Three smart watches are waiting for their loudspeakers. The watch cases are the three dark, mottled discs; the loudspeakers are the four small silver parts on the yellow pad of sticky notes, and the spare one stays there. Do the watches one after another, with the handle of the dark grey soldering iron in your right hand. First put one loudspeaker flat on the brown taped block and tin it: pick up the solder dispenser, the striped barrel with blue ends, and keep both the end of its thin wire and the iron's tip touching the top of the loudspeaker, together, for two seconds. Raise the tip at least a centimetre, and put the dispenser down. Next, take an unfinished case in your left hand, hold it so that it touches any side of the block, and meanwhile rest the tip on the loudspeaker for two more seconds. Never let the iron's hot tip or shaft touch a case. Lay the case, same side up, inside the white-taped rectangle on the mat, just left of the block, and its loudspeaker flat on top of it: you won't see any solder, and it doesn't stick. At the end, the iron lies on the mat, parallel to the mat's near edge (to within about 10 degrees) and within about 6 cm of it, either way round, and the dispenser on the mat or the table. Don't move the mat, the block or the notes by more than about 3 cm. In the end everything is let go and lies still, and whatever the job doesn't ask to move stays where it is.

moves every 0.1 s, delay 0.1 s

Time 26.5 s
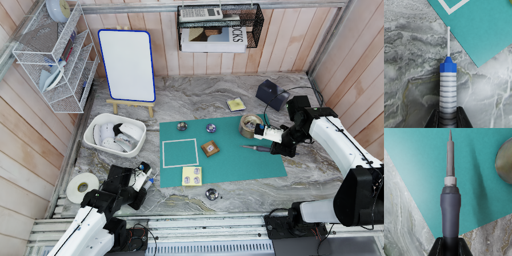C556 R564688351475596511535499594015 L445711322525588539585500447016

R498498495500497503490 L512494521513504494490
R497497497501497503490 L509495518511503495490
R496497498501498503490 L507497514509503495490
R496497499501498503490 L506497510508502496490
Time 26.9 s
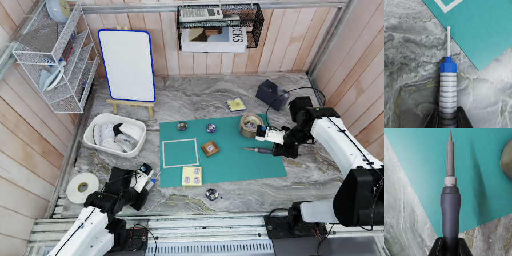C556 R565688350475596509533500594015 L446713324528586542584500445016

R496497499501499503490 L505498507506502497490
R497497500 L504497506505502497490
R498498500 L503497505504501498490
L503497504504501498490
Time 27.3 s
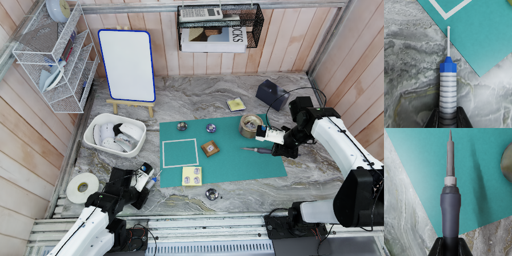C556 R564688350473596509532500595015 L447714326529585544583500445016

L502497503504501498490
L502497503504501498490
L502497502504501498490
L502497502503501498490
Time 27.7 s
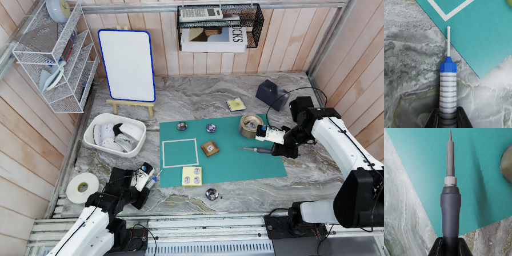C556 R564687350472596509532500595015 L447714326530584545583500445016

L502496502503501499490
L502496502
L502496502
L502496502
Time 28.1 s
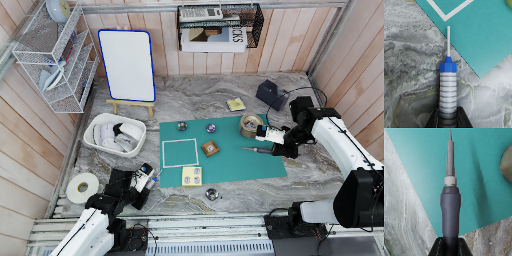C556 R564687350472596509532500595015 L447714326530584546583501444016

L502496503
L502496503
L501496503
L501496503501501499520
L501495502502500499520
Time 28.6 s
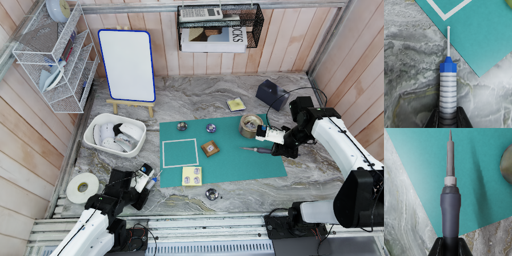C556 R564687350472596509532500595015 L447714326530584545583500444017

L501495503502500499517
L500494504
L501487505
L501480505
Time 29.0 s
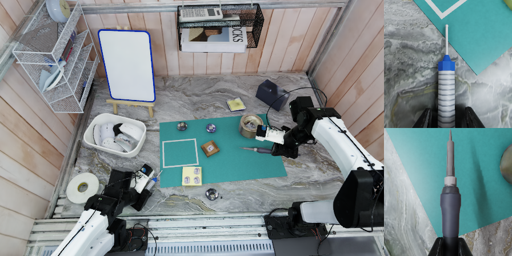C556 R564687350472596509532500595015 L447714325531584544582500443035

L503463509503500499500
L505450512504500499500
L516455522503502499500
L524469529501504499500
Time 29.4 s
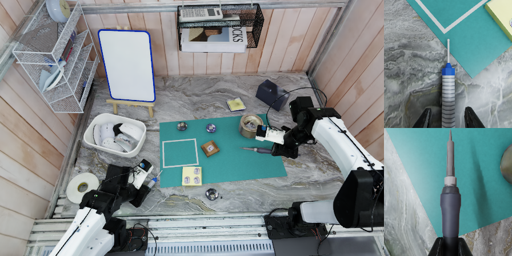C556 R564688350472596509532500595015 L448704327532583546582501443035

L538487543499506500508
L548490560503506500508
L558484576509507498509
L563479585513507495505
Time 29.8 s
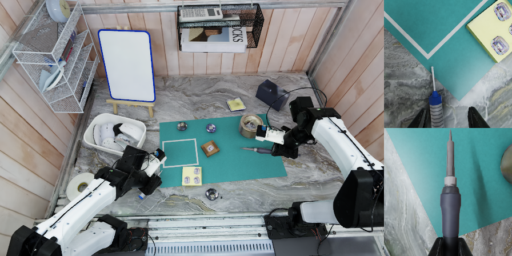C556 R564688350472596509532500595015 L459704335533589532575496434043

L564477587514508494507
L566478585512509494505
L566482580510510495507
L566485574508512495505
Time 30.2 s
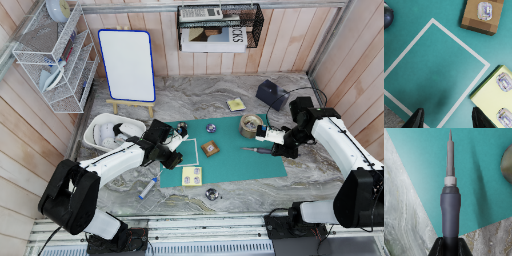C556 R564688350472596509532500595015 L478702359537587532569498427052

L565488570506513496507
L564491566505513497505
L559495558503513498506
L553499549501512499500
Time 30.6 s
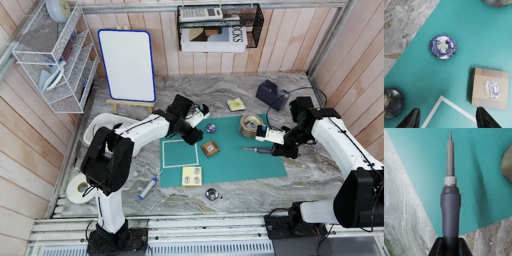C556 R564688350472596509532500595015 L498700383544584532559500419060

L539508534499510500500
L529516524498508501500
L516521509498505501500
L510520503498503501500
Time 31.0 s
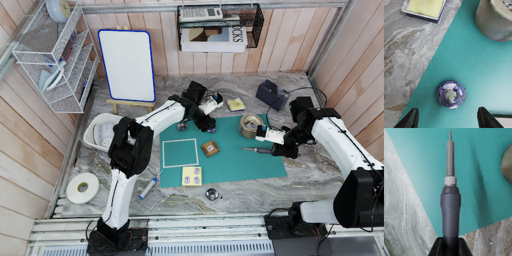C556 R564688350472596509532500595015 L510701396547583529552500414062

L507513500
L506507501
L506506501
L506506502
L506506502
L506506502
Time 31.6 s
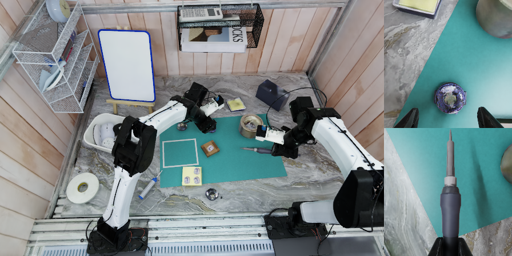C556 R564688350472596509532500595015 L510704395547584527551499414062

L506504502
L505501503
L504496504502501498500
L503494505503500498500
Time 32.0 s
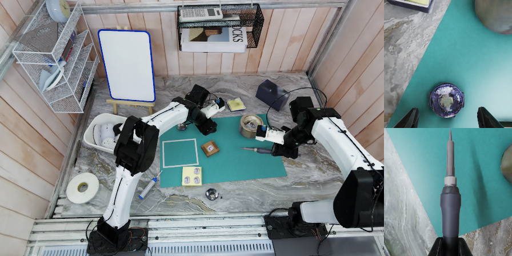C556 R564688350472596509532500595015 L511707395546585525550498413062

L502494505
L501496503
L500497502
L499498501
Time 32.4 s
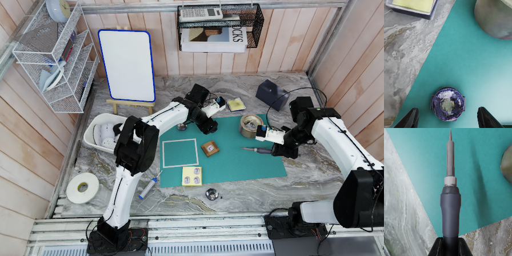C556 R564688350472596509532500595015 L512706396548584526550499413062

L499498501
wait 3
L501504500
L503508500
L503514500
L503520499
L502525497
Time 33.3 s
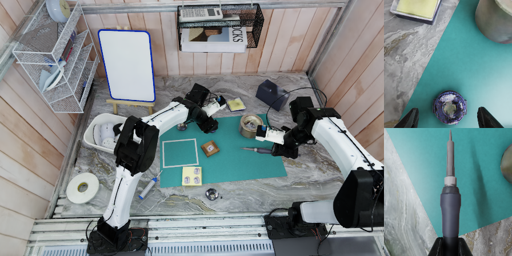C556 R564688350472596509532500595015 L513705397549582528549500413062

L500529495
L498529494497500503500
L498526494498500502500
L498522495498500502500
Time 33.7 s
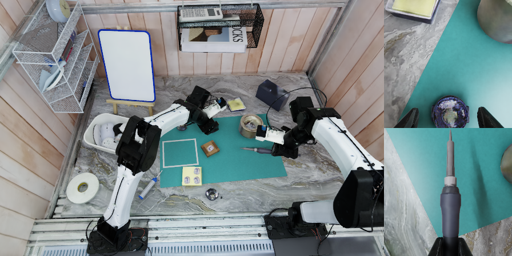C556 R564688350472596509532500595015 L514709397549582529549501413062

L497520495498500502500
L498517495498500502500
L498517494497500502500
L497518494497500503500
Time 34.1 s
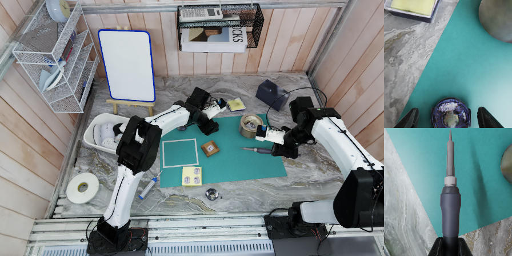C556 R564688350472596509532500595015 L514710398550582529549501413062

L497518493497500503500
L497517493497500503500
L497517493497500503500
L497515494497500503467
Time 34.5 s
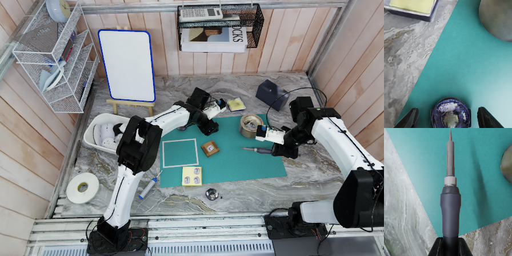C556 R564688350472596509532500595015 L514711397550582529549501413062

L497511496498499502467
L498505498499499501482
L497504499499499501487
L497504498499499501487
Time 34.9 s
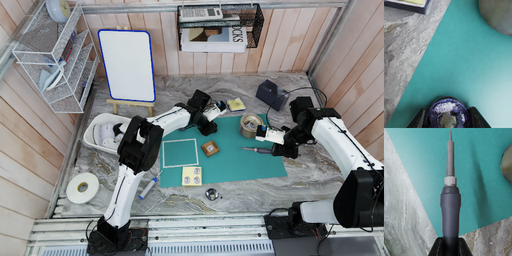C556 R564688350472596509532500595015 L514713396549583528549500413044

L497504498499499501487
L497504498
L497504497
L497504497
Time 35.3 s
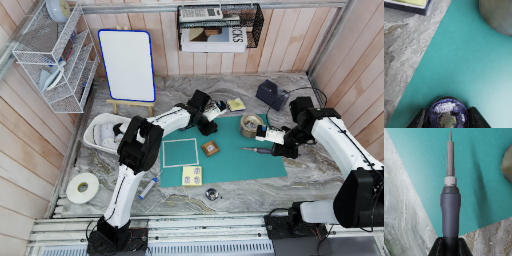C556 R564688350472596509532500595015 L514713397549582528549501413044

L497504497
L497504497
L497504497
L497504497
L497504497
L497503497
L497504496
L497504497
L497503497
L497503497
L497497496
L497489496
R495501501 L495476490
R490502503 L492462484498500502490
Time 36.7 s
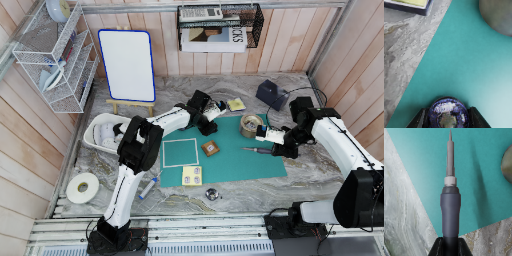C556 R564688350472596509532500595015 L514713397549582528549500413044

R478504507501500500490 L484460467
R468506511 L478461455
R459509516502502500490 L474461444504501496490
R456511520502504500490 L475461445507500494490
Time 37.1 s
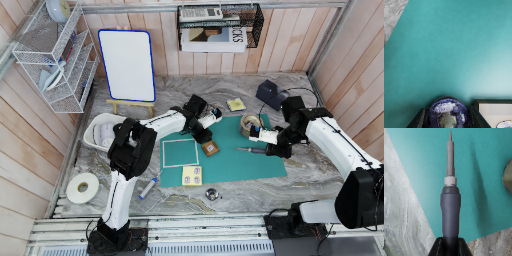C556 R557688350472596509529499596015 L505712382542588521550497413044

R455512523503505500490 L483467452508501492490
R456512525504505500490 L490473462509501491490
R463512525504506500490 L503485483510501491490
R469511525505505501490 L510494499510500491490
